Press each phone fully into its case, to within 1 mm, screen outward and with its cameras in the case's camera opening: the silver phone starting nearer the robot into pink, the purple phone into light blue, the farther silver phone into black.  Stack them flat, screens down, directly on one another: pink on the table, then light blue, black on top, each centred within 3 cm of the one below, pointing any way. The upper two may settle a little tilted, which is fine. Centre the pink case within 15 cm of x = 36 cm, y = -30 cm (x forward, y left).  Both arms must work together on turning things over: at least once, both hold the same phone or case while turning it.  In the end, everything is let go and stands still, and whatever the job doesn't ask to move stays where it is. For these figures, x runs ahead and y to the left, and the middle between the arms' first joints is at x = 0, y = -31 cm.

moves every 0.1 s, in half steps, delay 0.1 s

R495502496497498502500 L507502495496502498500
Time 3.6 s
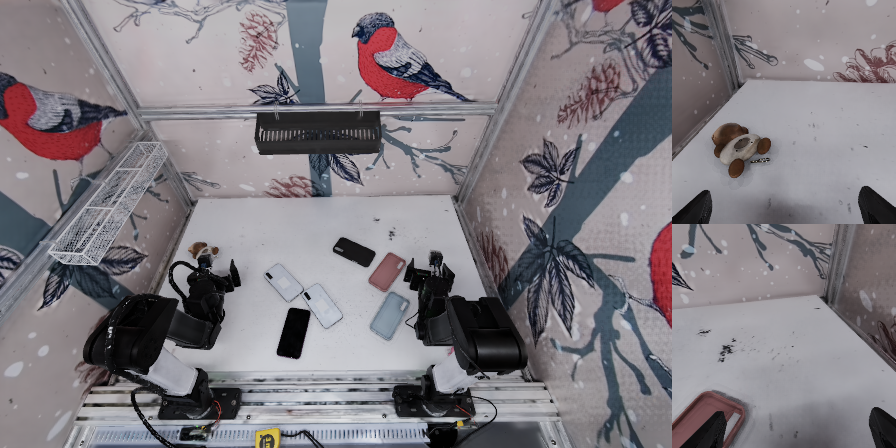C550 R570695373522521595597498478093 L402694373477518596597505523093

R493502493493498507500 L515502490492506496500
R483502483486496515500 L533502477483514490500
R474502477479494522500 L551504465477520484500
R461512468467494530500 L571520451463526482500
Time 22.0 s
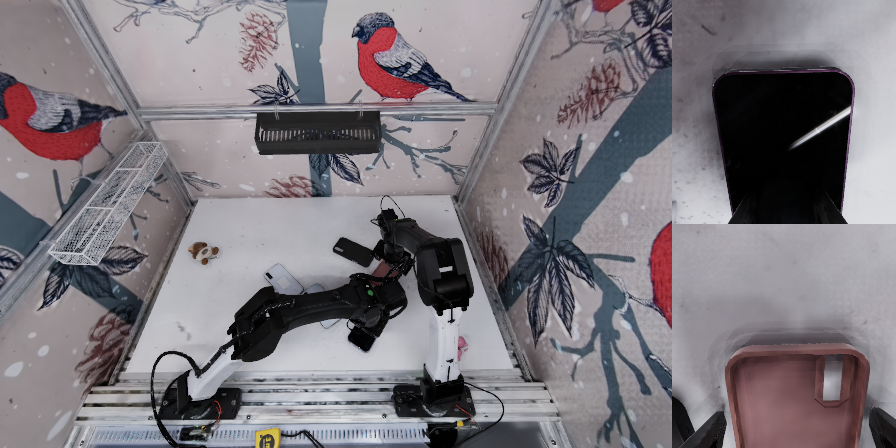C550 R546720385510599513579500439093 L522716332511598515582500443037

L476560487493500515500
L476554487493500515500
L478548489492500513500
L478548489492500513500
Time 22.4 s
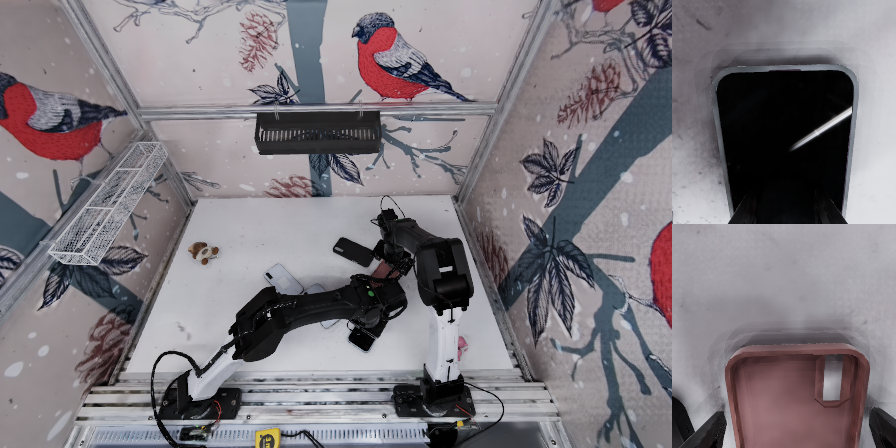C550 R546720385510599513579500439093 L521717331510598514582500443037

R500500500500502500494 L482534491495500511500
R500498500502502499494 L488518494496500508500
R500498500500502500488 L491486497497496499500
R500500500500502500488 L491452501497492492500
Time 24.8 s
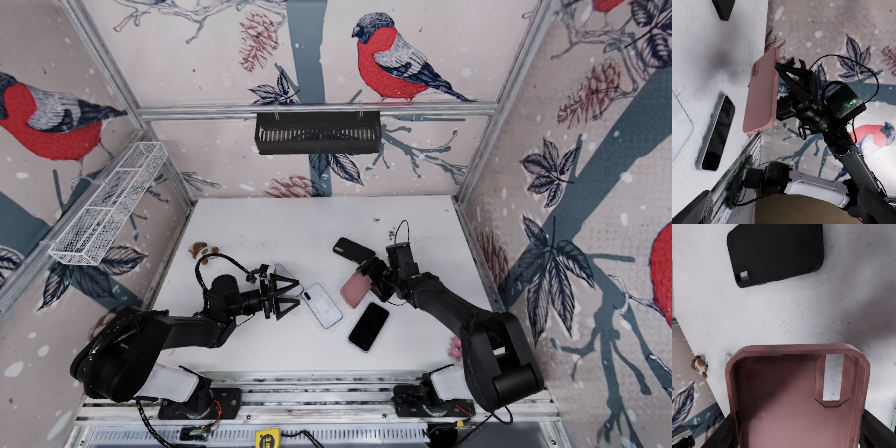C550 R517698360444568547552573455075 L471682342597509525506401512092

R363384464548448586500 L521446478521514485500
R364376455549442585500 L516458484519512489500
R374380451548440576500 L509464489518508490500
R385388446545440569500 L509464492516508491500
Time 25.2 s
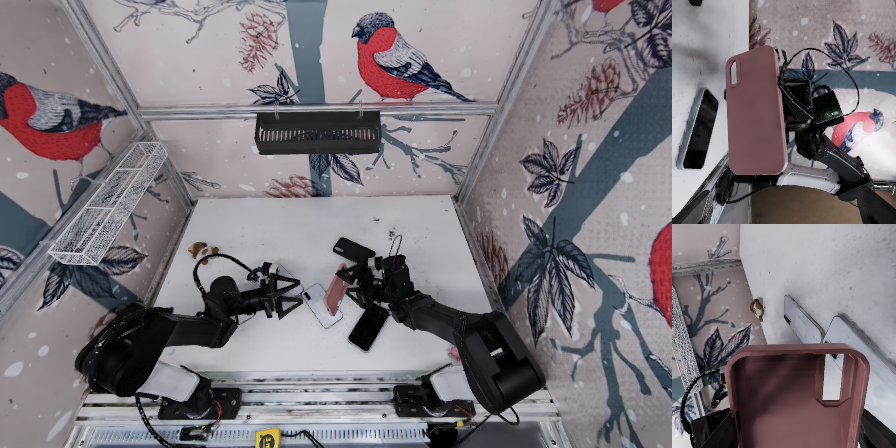C550 R499690353415536540527593475075 L473679340598504521502400508092

R413396455541450556500 L509466492516508491500
R437408461539460546500 L509468489514508493500
R464426476532474532500 L509470492514508493500
R477442484528482522500 L505476494511506495500
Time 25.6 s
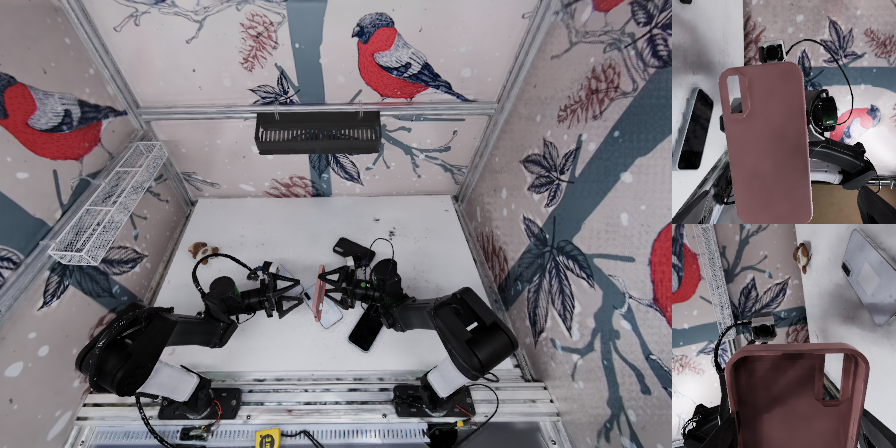C550 R486682347403512523509599488075 L474677339598501520500400505092

R487456492520488515500 L503484498508502497500
R489468495518492512500 L502494499
R489474498516494509500
R489478498516494509500
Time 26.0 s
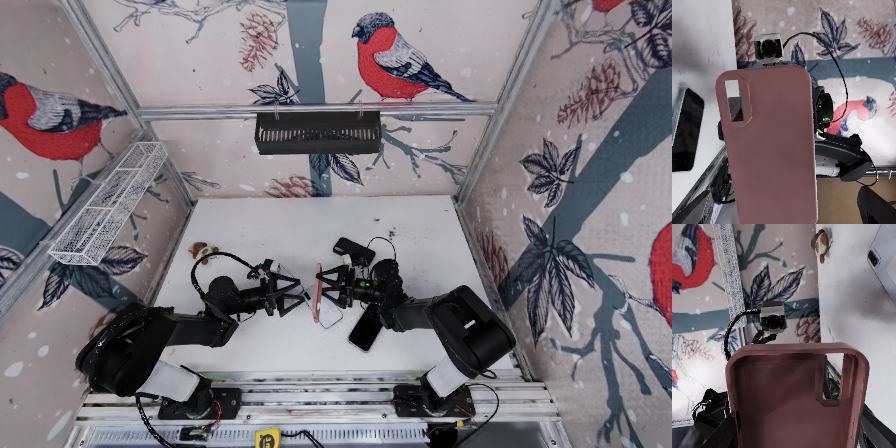C550 R485678346402506519504600492075 L474675339598499518499400501092

R490480500515494507500
R493480500512496506500
R497480502511498505500
R498488501507500503500
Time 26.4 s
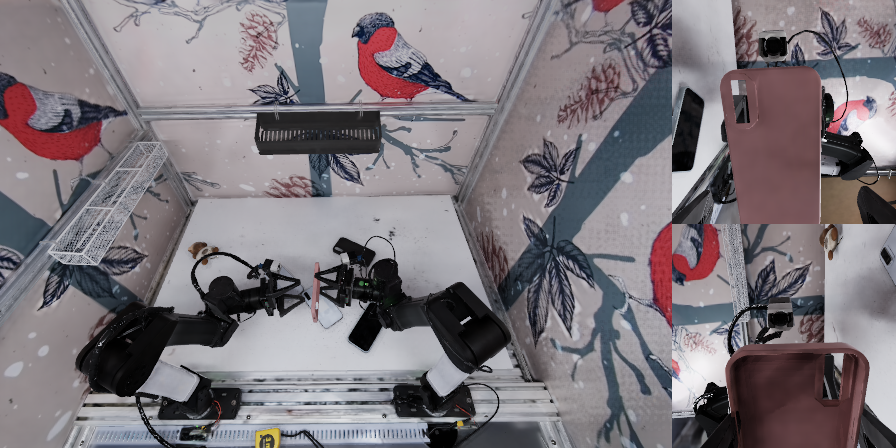C550 R484676346402502517502600497075 L474675339598499518499400501092

hold
hold
hold
hold
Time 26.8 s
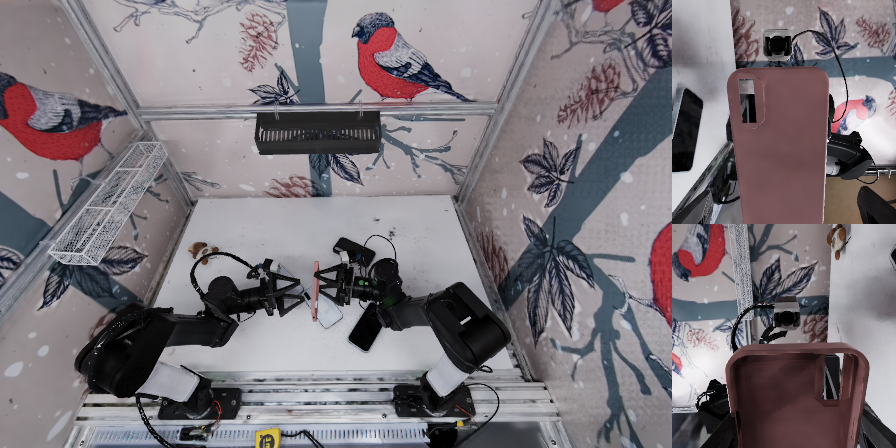C550 R484675346401501517501600499075 L474674339598498518498400501092

hold
L508504502
L518504502
L527504503
L530506508
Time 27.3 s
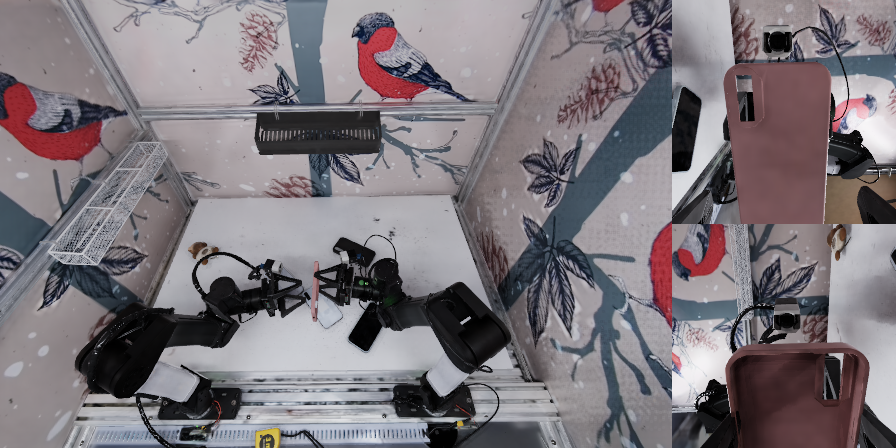C550 R484675346401501517501600499075 L476674338599498517498400500092

L526510513
L521512512
L518510512
L517510510
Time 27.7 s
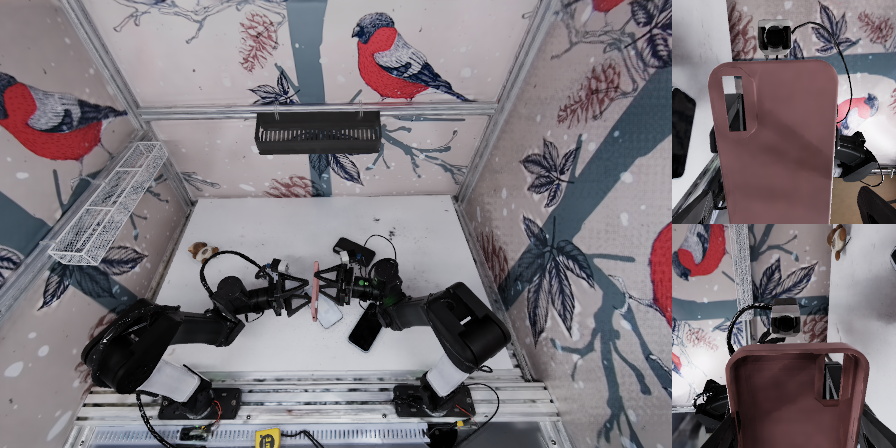C550 R484675346401501517501600499075 L480674338599498517498400500092

L520510511
L512510511
L511510509
L510510508
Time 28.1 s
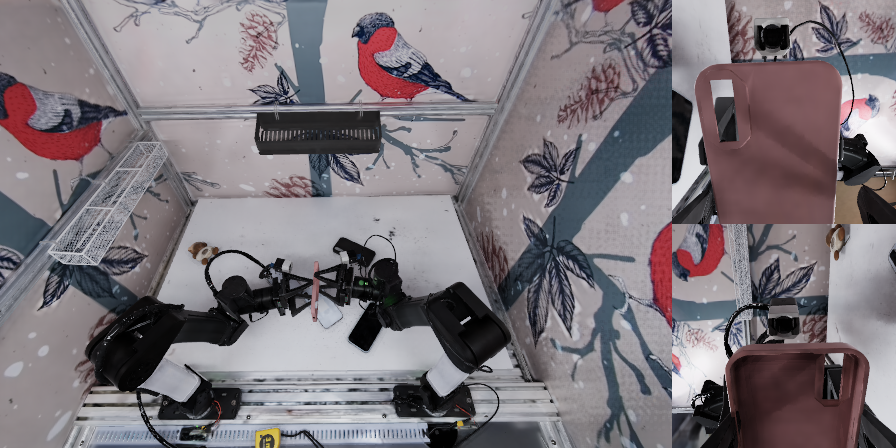C550 R484675346401501517501600499075 L483673338599498517498400500092

L509512506
L506512508
L503512508
L503510508
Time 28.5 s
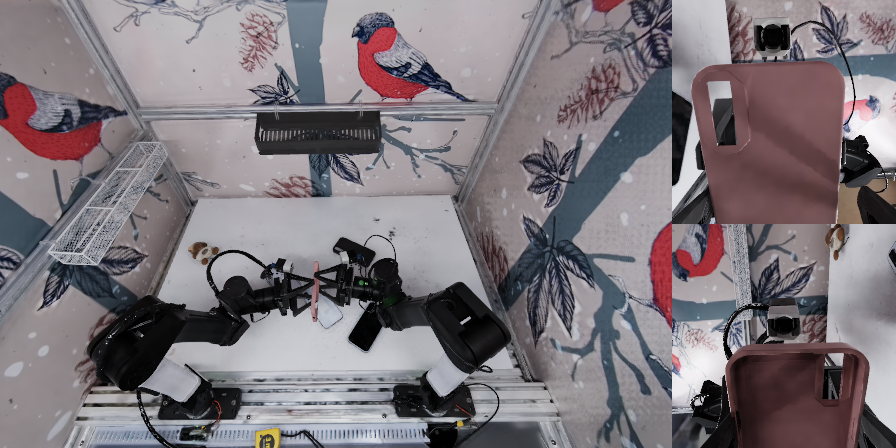C550 R484676346401501517501600499075 L483674338598498517498400500092

L502508506
L502508506
L502508506
L501504504
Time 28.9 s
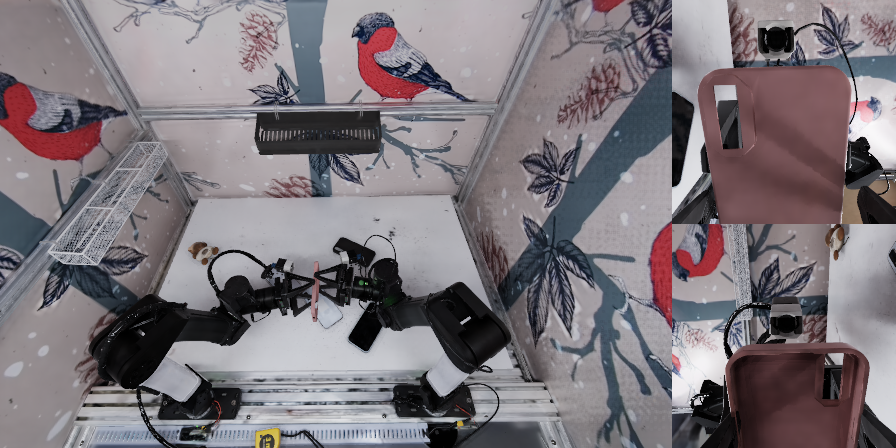C550 R484676346401501517501600499075 L484674339598499518499400501092

hold
hold
hold
L500500500502500499494
L500500500502500499494
